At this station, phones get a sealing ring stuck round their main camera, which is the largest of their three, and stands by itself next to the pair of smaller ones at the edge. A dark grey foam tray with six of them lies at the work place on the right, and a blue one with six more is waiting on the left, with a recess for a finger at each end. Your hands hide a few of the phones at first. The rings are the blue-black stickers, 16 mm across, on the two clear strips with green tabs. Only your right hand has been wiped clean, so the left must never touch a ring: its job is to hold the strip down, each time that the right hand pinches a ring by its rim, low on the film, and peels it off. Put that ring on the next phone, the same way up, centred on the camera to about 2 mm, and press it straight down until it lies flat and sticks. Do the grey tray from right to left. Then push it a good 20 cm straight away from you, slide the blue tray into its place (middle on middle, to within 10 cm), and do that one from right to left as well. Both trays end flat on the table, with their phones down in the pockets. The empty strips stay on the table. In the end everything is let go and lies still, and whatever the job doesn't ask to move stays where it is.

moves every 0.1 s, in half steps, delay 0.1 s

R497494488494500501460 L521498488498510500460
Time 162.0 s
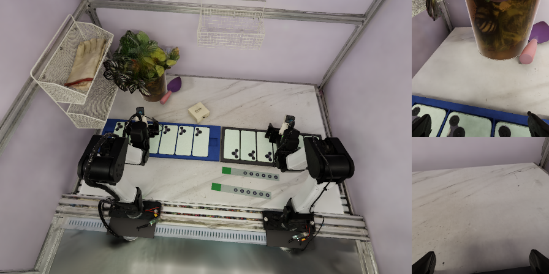C560 R593716390519534592598501480092 L433711396479536591597516516092

R496490476486500501460 L540494478498518500460
R492480465478498504460 L563490463496528500460
R489476455474498505470 L580484460496536500460
R489494455470498505480 L575486462496534500463
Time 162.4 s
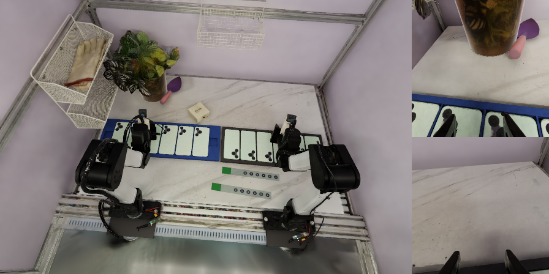C560 R593710386518539590598501480028 L440710391489537592599516506024

R489510449464498506494 L574494460494536501482
R487516447460498506500 L576500454492536501500
R485506453467498507500 L570502457490534501500
R483494455471498507500 L574500456492536503500
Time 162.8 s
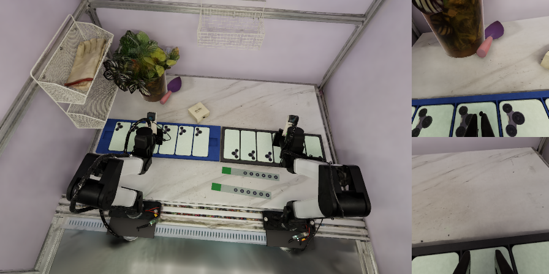C560 R592710379518552584598499480022 L451708386506539592598515488002

R485496451469498507500 L576504454492536503500
R485498453469498507500 L570508455490534503500
R485498451469498507500 L572510452490534503500
R485500447469498507500 L574508452492536503500
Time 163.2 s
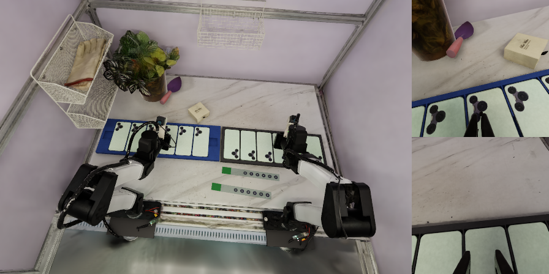C560 R591708372516563576598499480022 L462707380521542588595514471002

R485502451471498507500 L570508455494534503500
R485500449471498507500 L570510455494534503500
R485500447471498507500 L572510452494536501500
R485498451473498507500 L568506457494534501500
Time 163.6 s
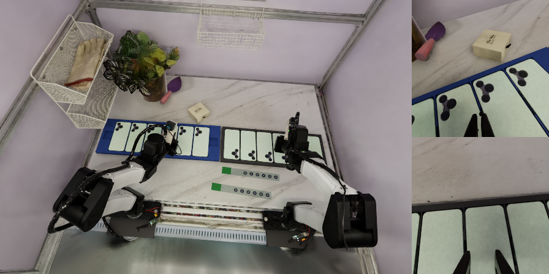C560 R590709365514574566598498481022 L474709373536545582588513454002

R485498447473498507500 L570504455496534500500
R484500445471498507500 L574502454496536500500
R485498449475498507500 L570498461498534498500
R485498449473498507500 L573498462498534498500
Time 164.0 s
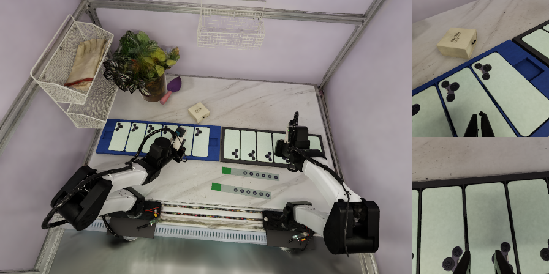C560 R588710358512582556598498482022 L484711365550548572578511438002

R484498445473500507500 L579496462498536498500
R485496451474500505500 L579488466500534498500
R485498447475500507500 L581484466502536496500
R486498445473498507500 L583486463500536496500
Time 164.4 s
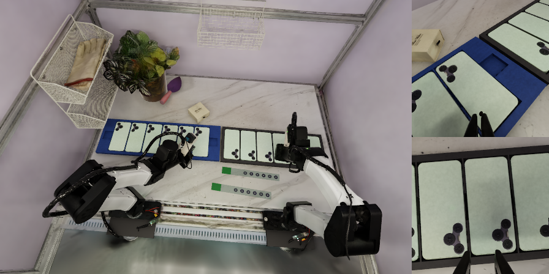C560 R587711351510589544598498483022 L495712359561551561566509426002

R487496449475500507500 L577488466500534496500
R487496447475498507500 L581486466499536494500
R486498443473498507500 L585484463501538494500
R487498447475498507500 L581484464501534492500
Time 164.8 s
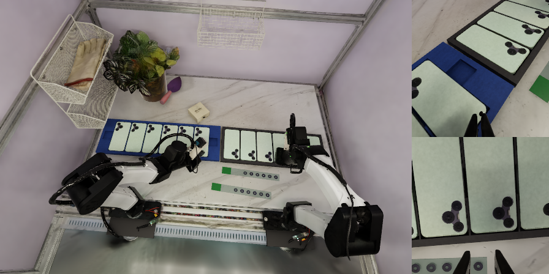C560 R585712344507594533599498484022 L505714352570554547553506415002

R487502447472500505500 L584482461501536492500
R485508447470500505500 L588480461501538490500
R487510451472500505500 L583478465503536490500
R490518457473500507500 L577490466503536490500
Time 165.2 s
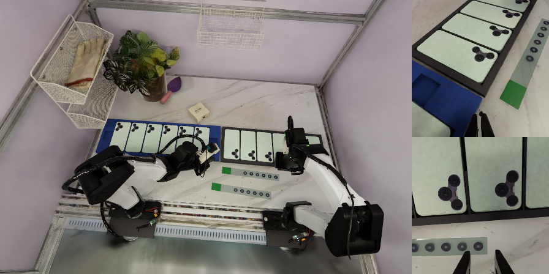C560 R584714337506598520599498484022 L517715346577555533537503407002

R491520467475500507500 L565498469503532490500
R493524471477500506500 L562504474503530490500
R493522475478500504500 L556498476503528490500
R496514478484498504500 L547486485505522487500
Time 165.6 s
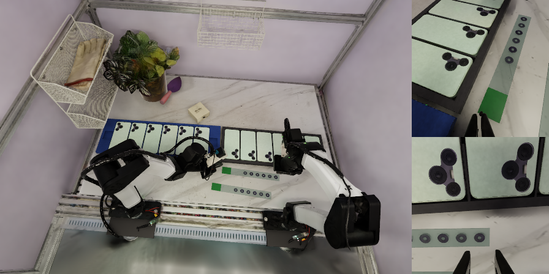C560 R583717334503599511599498485022 L523720342580556521525500403002

R496512480484498504500 L535486492505518487500
R496512482486498503500 L528492495505516489500
R498512482486500501500 L522498496505516491500
R499512486488500501500 L520498498505514491500
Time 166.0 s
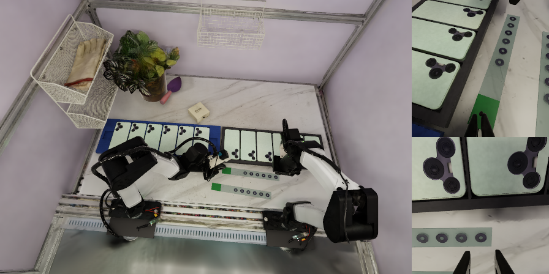C560 R582719333502600506599498485022 L526722340582555515518499402002

R499510486488500503500 L520496500505514489500
R499512488488500503500 L521496504505512489500
R499510490488500503500 L519496506505512489500
R499506492492498503500 L517490508505510489500
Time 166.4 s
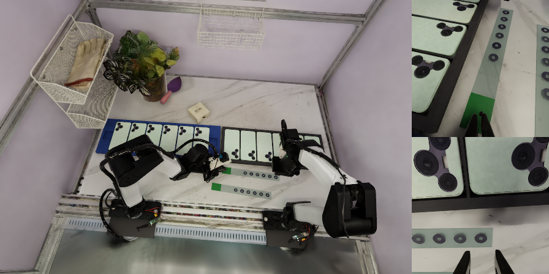C560 R582721333502600502599498485022 L526725338583555510513498401002

R499502492494498503500 L517482508507508489500
R499498494 L517480508507504491500
R501498494 L515482509505504491500
R501498494 L515482509505504491500
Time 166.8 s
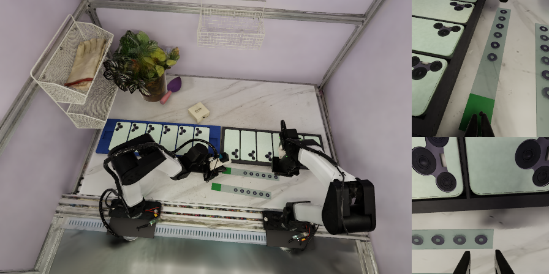C560 R582722332502600501599499486022 L527725339583554509511499401002

R501498492 L513482507505504491500
R499498494 L511486507505502493500
R500498496 L507492505
L502498504
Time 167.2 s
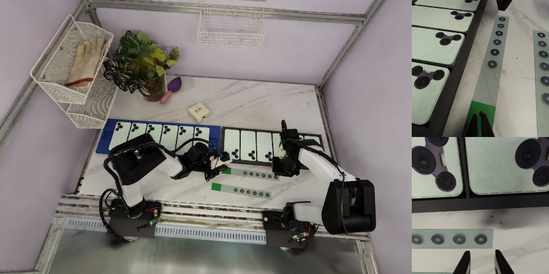C560 R582722332501600501599499486022 L528723339585551509510501401002

hold
hold
hold
hold
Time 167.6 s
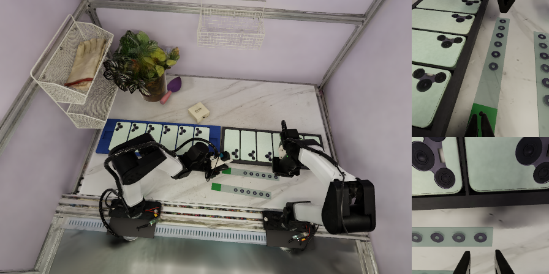C560 R582721332501600500599499486022 L528722340586551509510501400002

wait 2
R500506500 L496508498
R500510500 L494514497
R498514500 L494522497
R498518498 L494526497
R498516498 L493522495
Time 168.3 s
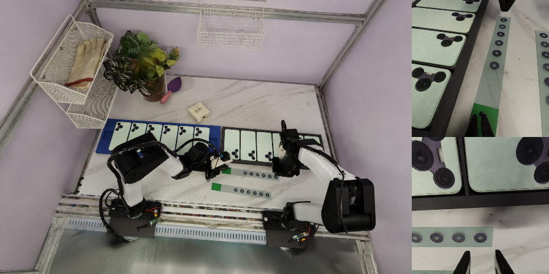C560 R582722332501600500599499486022 L529725340586551509510501401002

R498518496 L491520495
R497520494 L491518493
R499520492 L491518493
R499518492 L487520491
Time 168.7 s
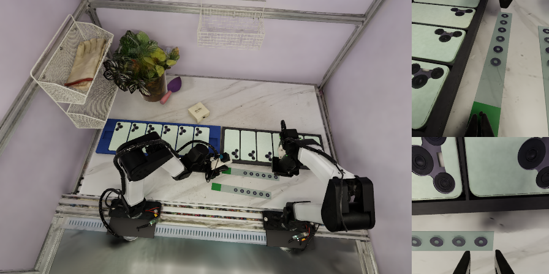C560 R582723332501600500599499486022 L529727340586551509510501401002

R497514492 L489520491
R497512492 L487522491
R499512492 L487522491
R499512492 L485522491496498504500
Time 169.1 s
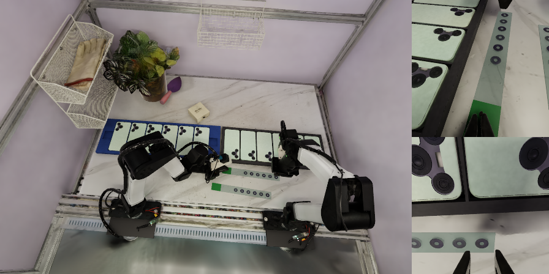C560 R582724332501600500599499486022 L529727340587548510510503401002

R499510494 L483522490495498507500
R498506498 L483522492495498509500
L483522490495498509500
L483522490495498509500
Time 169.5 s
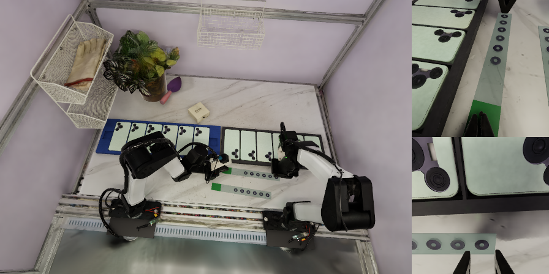C560 R582725332501600500599499486022 L529727340587548510510503401002

L483522492495498509500
L485522491493498509500
L487520493493498509500
L487520493493498509500
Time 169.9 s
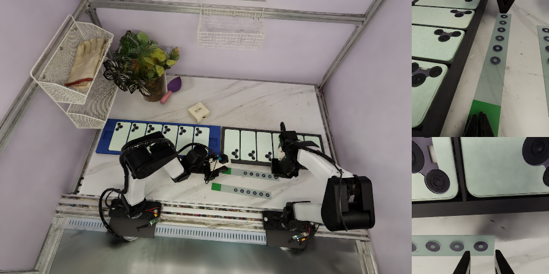C560 R582725332501600500599499485022 L529727340587547510510503401002

L487520493495500509500
L487520493495500509500
R500506498 L489520493495500509500
R498512500 L489520493493498509500
R498510500 L489518495493498509500
R498512504 L489520493495500509500
R498512504 L489520493495500509500
R500512504 L489520493495500509500
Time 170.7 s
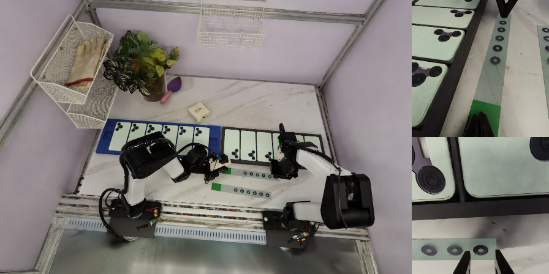C560 R582727331501600499599499485022 L529727340587547510510503401002

R500510504 L489520493495500509500
R499510506 L489520493493498509500
R499506506 L489520493495498509500
R501506506 L489520493495500509500
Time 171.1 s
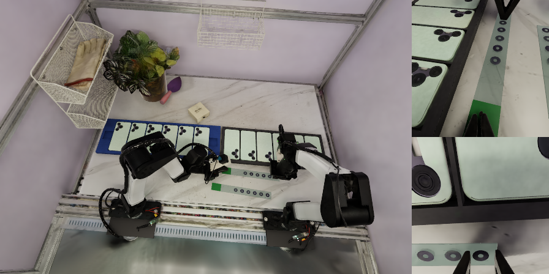C560 R582728331501600499599499485022 L529727340588547510510503401002

R501506506 L489520493493500509500
R501506506 L489520493493500509500
R501506506 L489518495495500509500
R501506506 L489518495495500509500
R501506506 L489516495495500509500
R501506506 L489516495495500509500
R501506506502498498486 L489518495495498509500
R501506506502500498486 L489518495495498509500
R500506504502500500494 L489518495495500507500
R500506504 L491516493495500507500
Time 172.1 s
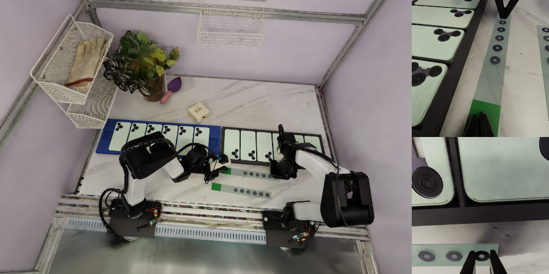C560 R582728331501600499599499485013 L528727340587547510510503401002

R500506504 L491516493495500507500
R500506504 L491516495495500507500
R502500500502500498504 L491516495495500507500
R502496498 L491516495495500507500
R502484498 L491518495495500507500
R500470498 L491516495495500507500
R510430503 L491516495495498507500
R519394508 L489518495495498509500
R544398522 L491516495495500507500
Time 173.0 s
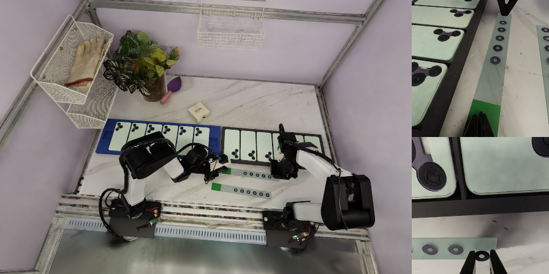C560 R582722332501600501599499485013 L528727340587547510510503401002

R568426517 L491516495495500507500
R575460506492494499500 L491516495495500507500
R577478508492490501500 L491516495495500507500
R578482520496488500500 L491516495495500507500
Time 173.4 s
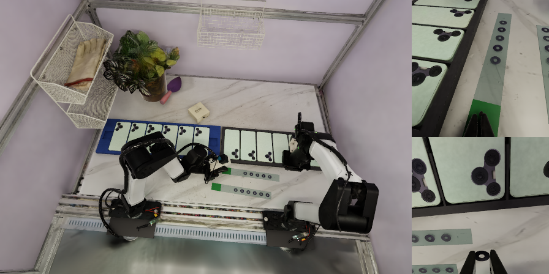C560 R594714336501600501598499481013 L528727340587547510510503401002

R579484526500488500500 L491516495495498509500
R582484532500488498500 L492518497495498509500
R584484534502488498500 L491516495495500507500
R584484536504488498500 L491516495495500507500
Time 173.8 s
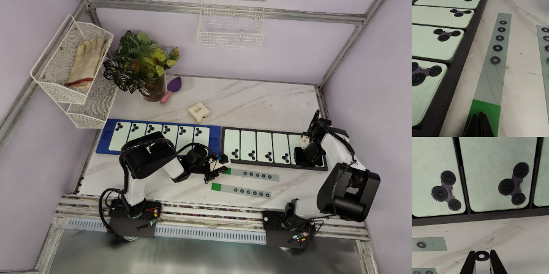C560 R607714340500600498598500481013 L528727340587547510510503401002

R586484535504488498500 L491516495495500507500
R584484538504490498500 L491516495495500507500
R578484534504490498500 L491516495495500507500
R559486526504492498500 L491516495495498509500
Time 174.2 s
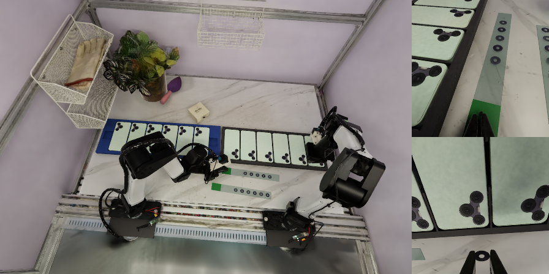C560 R619714345500600499598500483013 L528727340587547510510503401002

R546492519504492498500 L491518495495498509500
R540498518502492498500 L491518495495500507500
R540502516502494498500 L491516495495500507500
R538500516504496498500 L491516495495500507500
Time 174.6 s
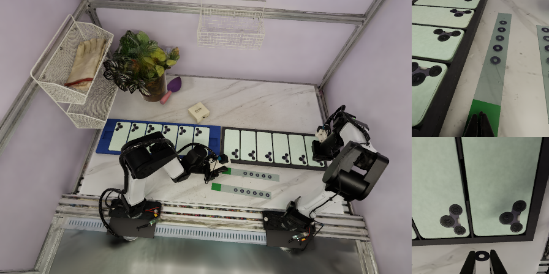C560 R625716347499600498599500485013 L528727340587547510510503401002

R534496515504496496500 L491516495495500507500
R530494515504496496500 L491518495495500507500
R530494515504498496500 L491516495495498507500
R529496513 L491516495495498509500
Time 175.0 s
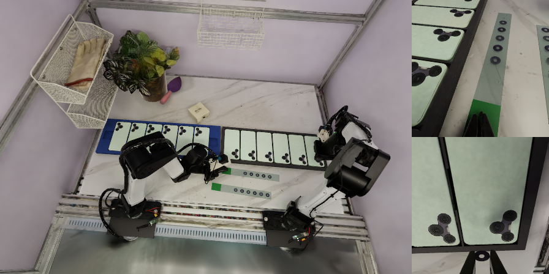C560 R627717348500600498599500485013 L528727340587547510510503401002

R531496513 L491518495495498507500
R527492511 L491516495495500507500
R521490510 L491516495495500507500
R517486508 L491516495495500507500
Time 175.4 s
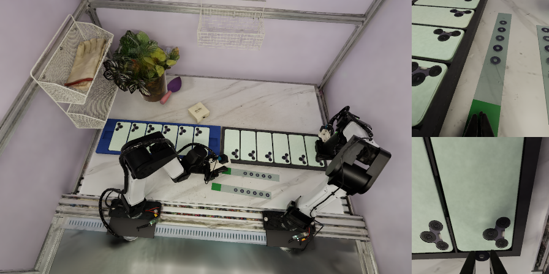C560 R629718349500600499599500485013 L528727340587547510510503401002

R515486509 L491516495495500507500
R515486507 L491516495495500507500
R515486507 L491516495495500507500
R513490505 L491518495495498509500
R506494499 L491516495495498509500
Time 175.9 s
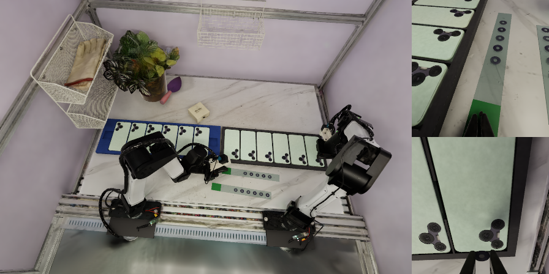C560 R631717350502600501599498485013 L528727340587547510510503401002

R502498496 L491516495495500507500
R497500494 L491516495495500507500
R498500496 L491516495495500507500
L491516495495500507500
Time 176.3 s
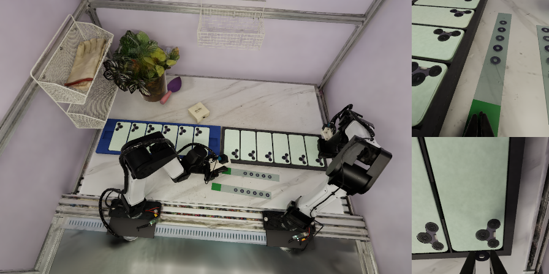C560 R632717350502600500599498486013 L528727340587547510510503401002

L491516495495500507500
L491516495495500507500
L491518495495498509500
L491518495495498509500
R502506498 L491516495495500507500
R504512496 L491516495495500507500
R504520496 L491516495495500507500
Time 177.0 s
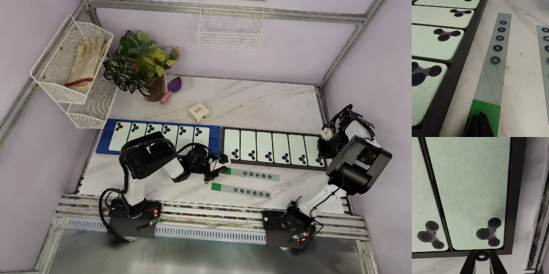C560 R632717349501600500599499486013 L528727340587547510510503401002

R502528498 L491516495495500507500
R498534496 L491516495495500507500
R498536496 L491516495495500509500
R498530496 L491518495495498509500
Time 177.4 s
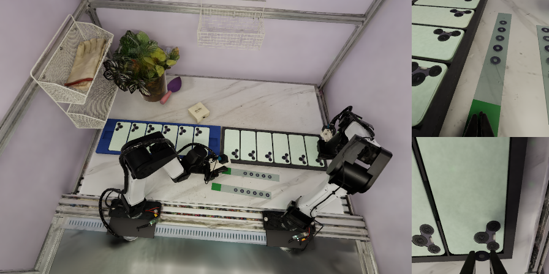C560 R632720349501600499599499485013 L528727340587547510510503401002

R498528498 L491516495495498507500
R498528498 L491516495495500507500
R498526498 L491516495495500507500
R498524496 L491516495495500507500
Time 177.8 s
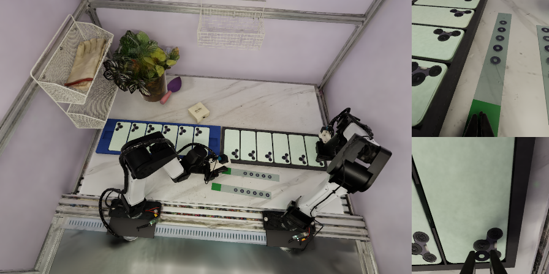C560 R632722349501600499599499485013 L528727340587548510510503401002

R498524496 L491516495495500507500
R498520496 L491516495495500507500
R498518496 L492516497495498507500
R496514496 L491518495495498509500
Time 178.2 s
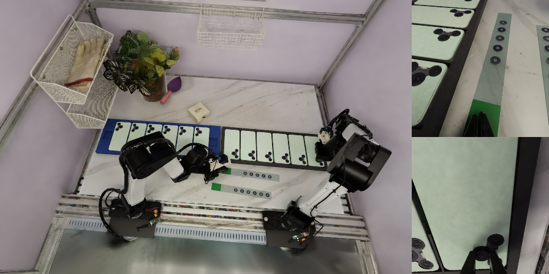C560 R632724349501600499599499485013 L528727340587548510510503401002

R496512496 L491516495495498507500
R498512496 L491516495495500507500
R496512496 L491516495495500507500
R498510496 L491516495495500507500
R498506498 L491516495495500507500
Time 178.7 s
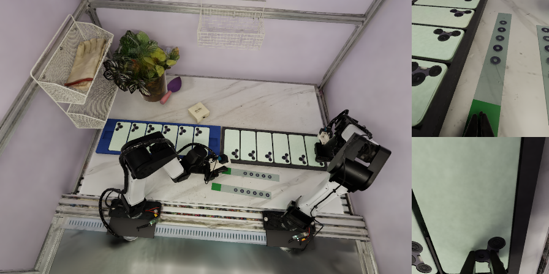C560 R632725349501600500599499486013 L528727340587548510510503401002

R498506496 L491516495495500507500
R498506496500498502527 L491516495495500507500
R498506496500498502527 L492516497497498506500
R492504497500498504516 L492516497497498506500
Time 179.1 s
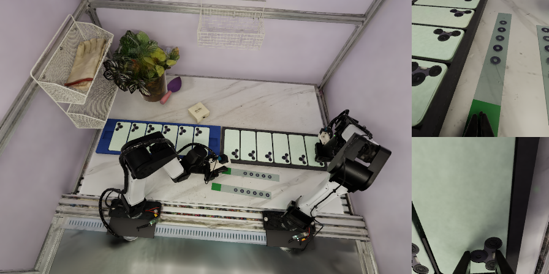C560 R635725349504600500599496484039 L528727340587548510510503401002

R482506498499498506500 L491516495495500507500
R482506498499498506500 L491516495495500507500
R482506498499498506500 L491516495495500507500
R484496500499498506500 L491518495495500507500
R486486501499498506500 L491516495495500507500
R486470501499498506500 L492516497497500506500
R486454501499498506500 L492518497497498508500
R461444496 L492516497495498509500
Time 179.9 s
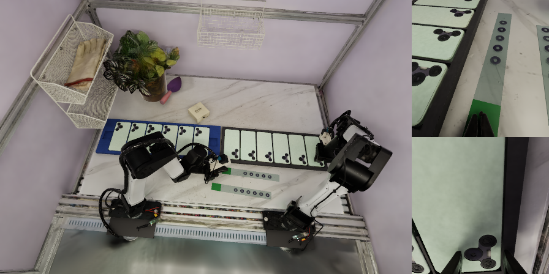C560 R633724348501600498599498485039 L528727340587548510510503401002

R441440494 L491516495495500507500
R424442488 L491516495495500507500
R415456479 L491516495495500507500
R413472475 L491516495495500507500
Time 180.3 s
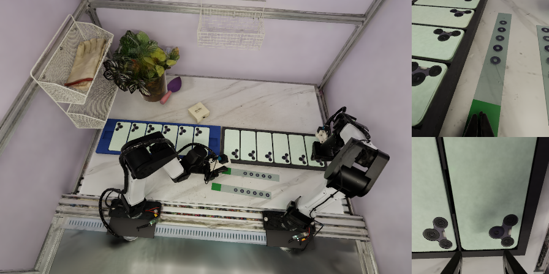C560 R624717347502600500599498488039 L528727340587548510510503401002

R409482471500506502500 L491518495495500507500
R436484482502506502500 L491516495495500507500
R438482484504508502481 L492516497497498508500
R434482485504510500481 L492516497497498508500
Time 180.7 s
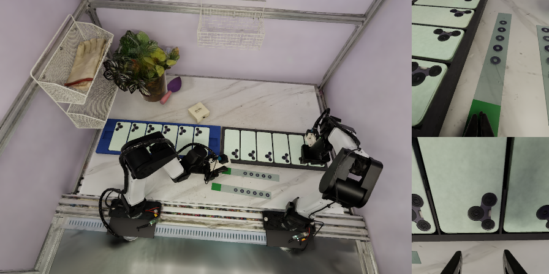C560 R613717343501600498599499489030 L528727340587548510510503401002

R415484479504508500490 L491516495495500507500
R438482486504506500500 L491516495495500507500
R440484484504510500500 L491516495495500507500
R434486483502510500500 L491516495495500507500
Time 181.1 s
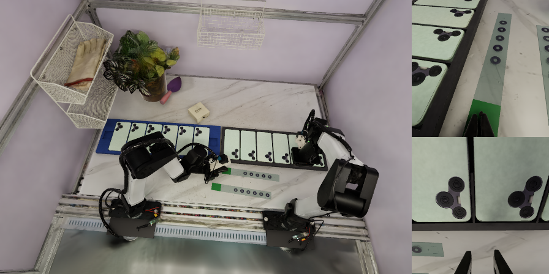C560 R602717340501600499599499489020 L528727340587548510510503401002

R417488476502508500500 L491516495495500507500
R442484484504508500500 L491516495497500506500
R444488482504512500500 L492516497497498508500
R437492478502512500500 L492518497495498509500
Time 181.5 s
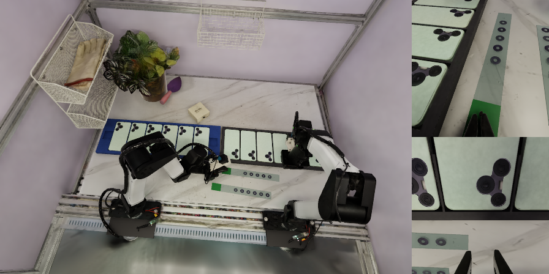C560 R591717337501600499599498490020 L528727340587548510510503401002

R425494476502510500500 L491516495495500507500
R444492482504510500500 L491516495495500507500
R465504490504514500500 L491516495495500507500
R477514492504512500500 L491516495495500507500
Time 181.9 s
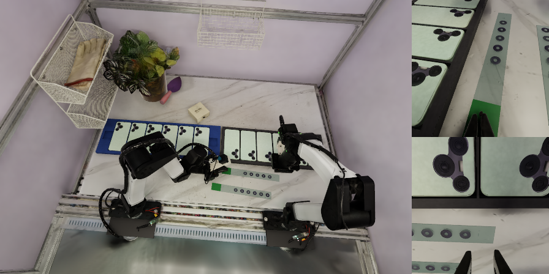C560 R580718333502600498599498490020 L528727340587548510510503401002

R480520498504510502500 L491516495495500507500
R483518506506508501500 L491516495497500506500
R485514510506506501500 L492516497497498508500
R485512510506504501500 L492516497497498506500
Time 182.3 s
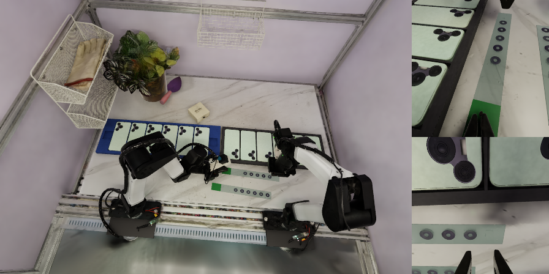C560 R578722331502600497599498487020 L528727340587548510510503401002

R487512509506504501500 L491516495495500507500
R487510509506504501500 L491516495495500507500
R487510507504504502500 L491516495495500507500
R487506507 L491516495495500507500
